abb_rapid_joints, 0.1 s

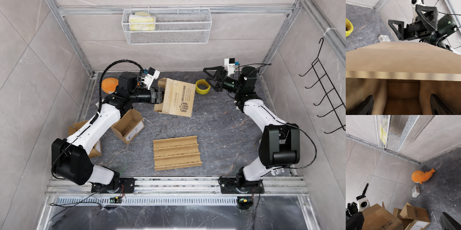R joints 4 91 62 22 -52 62, 436 -139 299, 55 83 -8, 27 -27 -92, 94. L joints -22 82 66 -12 51 -31, 319 38 300, 23 -93 -28, -53 -36 77, 71. Camera -150 13 922, 51 1 -86, 0 -100 -1
T_ROB_R: MoveAbsJ [4.3,91.3,61.7,22.3,-52.3,62.3], vmax, fine, tool0;
T_ROB_R: g_MoveTo 94.0;
T_ROB_L: MoveAbsJ [-22.0,81.7,66.4,-12.3,51.1,-30.7], vmax, fine, tool0;
T_ROB_L: g_MoveTo 70.6;

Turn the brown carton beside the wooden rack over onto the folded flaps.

T_ROB_R: MoveAbsJ [0.8,98.8,76.7,-2.9,-39.9,46.4], vmax, fine, tool0;
T_ROB_R: g_MoveTo 94.6;
T_ROB_L: MoveAbsJ [-27.3,93.1,83.5,-45.6,37.4,-8.1], vmax, fine, tool0;
T_ROB_L: g_MoveTo 78.3;
